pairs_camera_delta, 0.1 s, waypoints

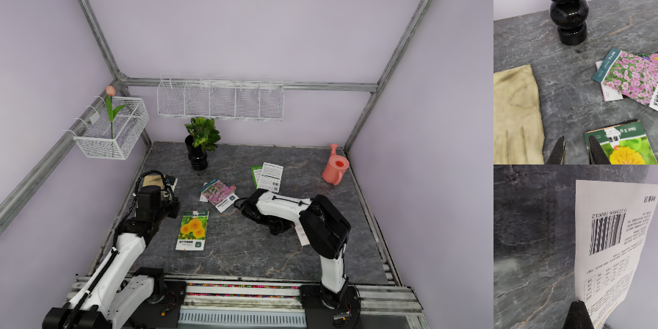R 181 240 825, 71 34 62, 68 -58 -45, 1. L -284 132 817, 7 -21 98, 97 26 -1, 17. Camera 867, 2 -65 -76

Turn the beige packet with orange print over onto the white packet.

R: position x=-33 y=-20 z=-11 rotation rx=+6.2 ry=-6.3 rz=+8.9 grip=-1 | L: position x=+0 y=+0 z=+0 rotation rx=+0.2 ry=-0.3 rz=+0.0 grip=+1
